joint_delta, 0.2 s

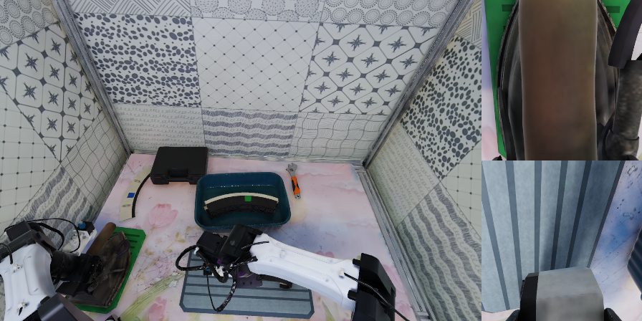R joints 66 107 93 -79 22 -29, 190 -22 132, 29 -21 -93, 95 12 27, 55. L joints 50 71 53 -64 11 52, 167 453 109, 23 -3 -97, -6 -100 1, 74. Camera -55 14 820, 69 1 -72, 4 -100 2

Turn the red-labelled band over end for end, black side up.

R514593587492492509489
